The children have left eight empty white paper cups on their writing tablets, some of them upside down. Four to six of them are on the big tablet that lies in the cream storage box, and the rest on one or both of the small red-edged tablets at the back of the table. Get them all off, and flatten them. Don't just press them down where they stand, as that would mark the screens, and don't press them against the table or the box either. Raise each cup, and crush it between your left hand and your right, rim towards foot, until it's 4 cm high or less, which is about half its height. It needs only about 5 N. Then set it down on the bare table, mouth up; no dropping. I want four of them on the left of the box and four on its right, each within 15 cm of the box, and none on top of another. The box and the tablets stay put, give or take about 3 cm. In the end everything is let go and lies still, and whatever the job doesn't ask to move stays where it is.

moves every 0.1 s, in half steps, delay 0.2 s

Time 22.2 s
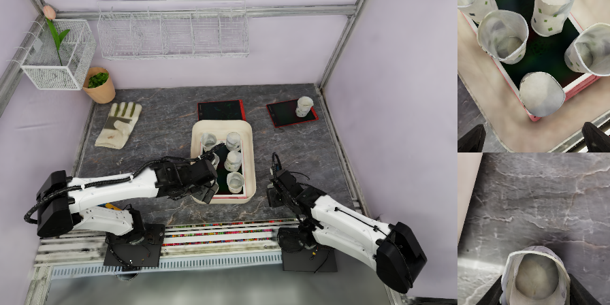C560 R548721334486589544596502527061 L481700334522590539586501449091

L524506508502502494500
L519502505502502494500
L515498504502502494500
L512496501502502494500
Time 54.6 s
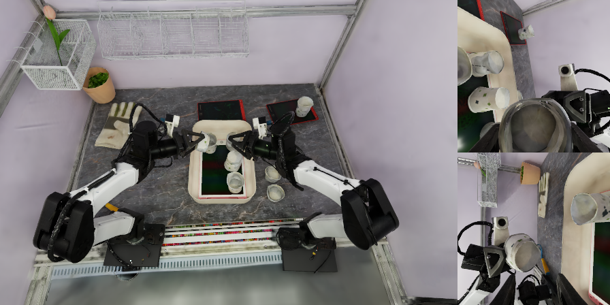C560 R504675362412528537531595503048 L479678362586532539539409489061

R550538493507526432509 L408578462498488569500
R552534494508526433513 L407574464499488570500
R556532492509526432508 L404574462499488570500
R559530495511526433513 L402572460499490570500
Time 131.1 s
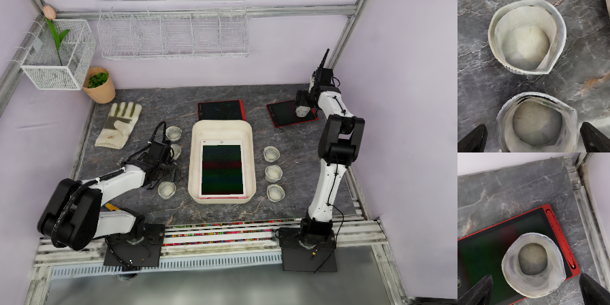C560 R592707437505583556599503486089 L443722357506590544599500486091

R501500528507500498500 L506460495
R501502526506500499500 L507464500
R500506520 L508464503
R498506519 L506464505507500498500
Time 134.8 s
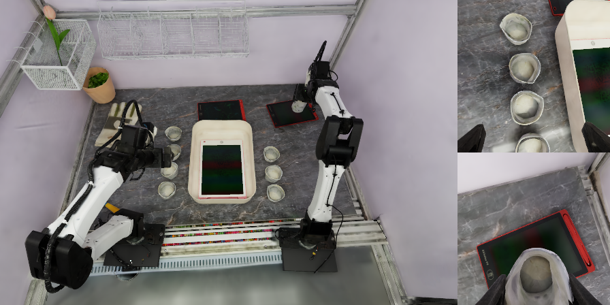C560 R581690436496580560598515487061 L442688358526581552596475491089

R409464421497496550500 L549480492481508453490
R427482434496496542500 L548498494482508461494
R427476447503496542500 L548496506486502459490
R425464453509498544500 L548492519490500457490
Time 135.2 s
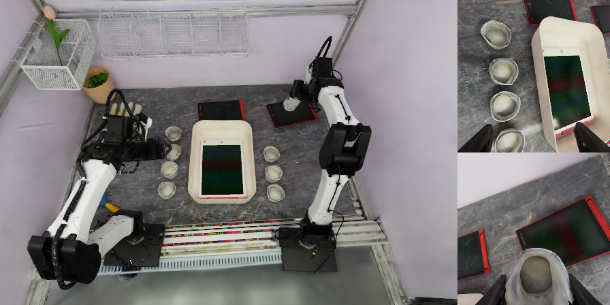C560 R570684426479578558593535487061 L447682358544577546589455491075

R433458456511498538500 L543492523494498462495
R427450457513496543500 L545494527493498460490
R424448457514496544500 L547498528493498457490
R435456460512496540500 L543504523492500461495
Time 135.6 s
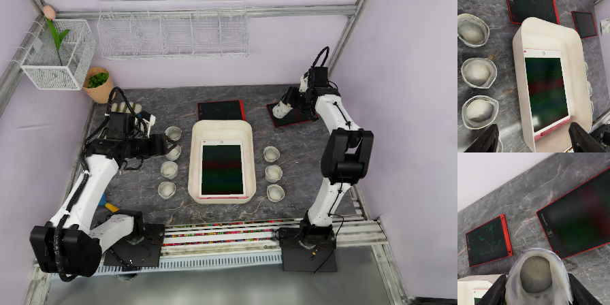C560 R561684419465573559585551486061 L453679361556570545580441492061

R430456457511496541500 L546504522490500460490
R426454456513496545500 L549498528492500458490
R434456457512498540500 L543498523494500462495
R430452457514496541500 L547498524493500460490
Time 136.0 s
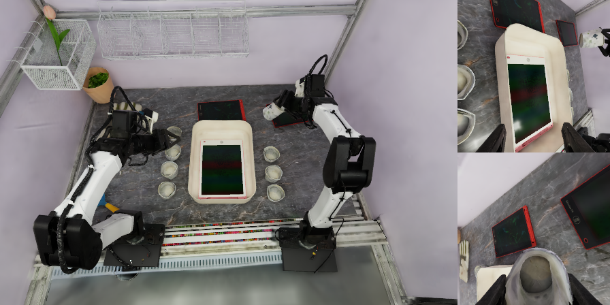C560 R551683412452564560573567487061 L458678366566560545569428495047

R429448458514498544500 L550494523494500458490
R439454461512498540500 L547496521494502462495
R436452459513498543500 L547494524495500461490
R432450458514498544500 L548492526494500458490
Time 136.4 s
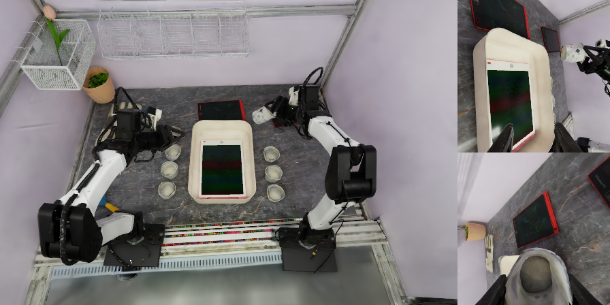C560 R540682404440552561558581488061 L464678371575548545555416498035

R440454460514498538500 L544494521494502462495
R436450459516496542500 L545492524495502461490
R434446457516498545500 L546486525496502459490
R445450460515498539500 L541490519496502462495
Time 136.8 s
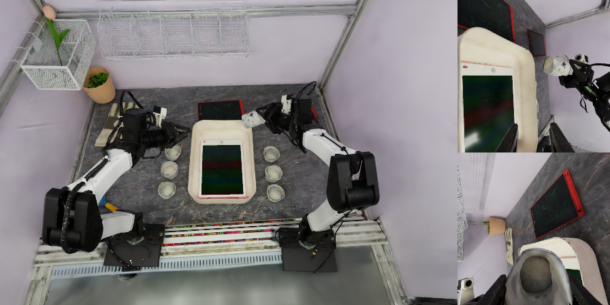C560 R531681399433541561545589489061 L469677376581537546542409500024

R440446457516498542500 L543490520496502462494
R444442462517500543500 L544486521498500460494
R449446461517500541500 L541486519498502463500
R457446467516502538500 L540488510498500466500
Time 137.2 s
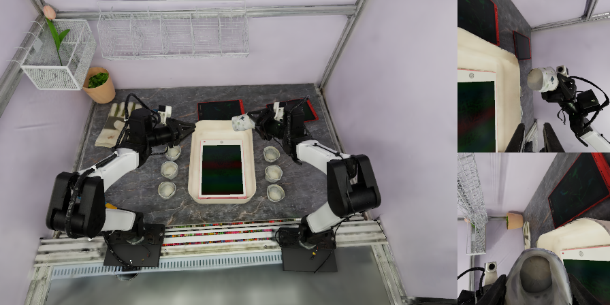C560 R521680392425528560527596490061 L475676380586524546526403502014

R468446476516506535500 L535484507500500470500
R473454479514506531500 L536488502499500474500
R479462481512506524500 L528494503499498479500
R485470486510504520500 L522500501497498480500
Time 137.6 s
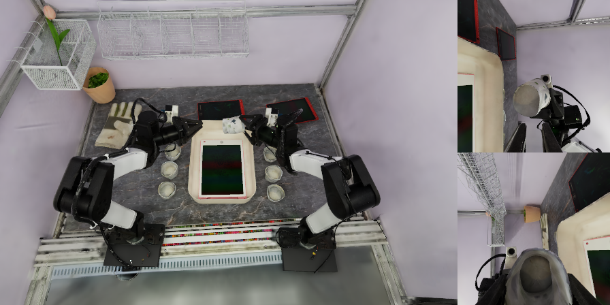C560 R513677386421513560512599494061 L482674382588512545512401502013

R492480491506504515500 L516504499497498485500
R494488491506504512500 L515506497497498488500
R493492490504504511500 L516506495496498489500
R491494486504504511500 L518510493496498489500
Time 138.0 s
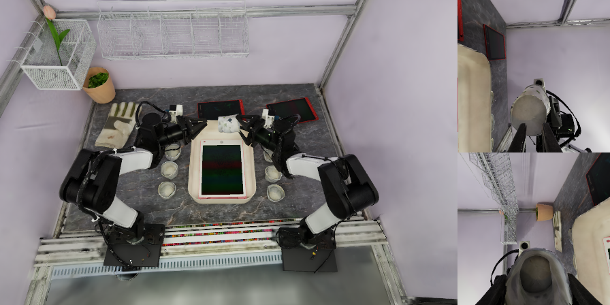C560 R510673385421505561504600496061 L485673383589505546505400501013

R490494487504504511500 L519514495494498491500
R496494489504504508500 L512518494493498492500
R502494494504504505500 L506516495494498495500
R505494496505504504500 L501516496495498496500
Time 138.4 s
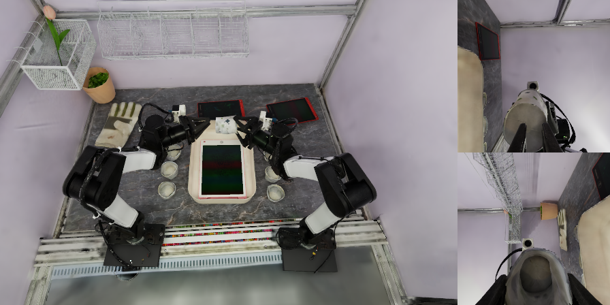C560 R508673383421501561499600497061 L488672383589501546501400501013

R507498498 L502518494
R505500496 L502520494494500498500
R505502496 L503522492493500500500
R504500498 L502518494493502500500
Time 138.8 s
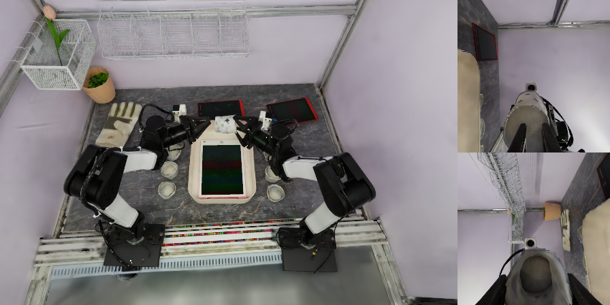C560 R508673383421499562498600498061 L488672383588500547499400501013

L501508496
hold
hold
hold
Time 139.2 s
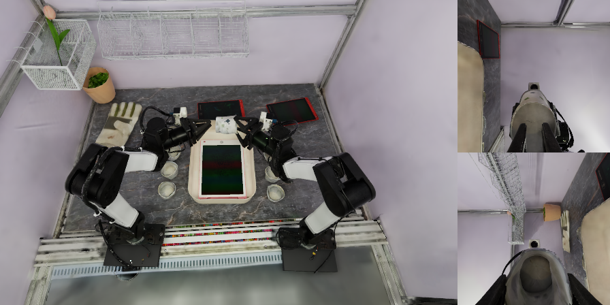C560 R509673383422499562497600498061 L488674383589501546499400504013

hold
R486500492 L512502494
R477500487 L523502490
R471500485 L528502486
R476498492 L526500489
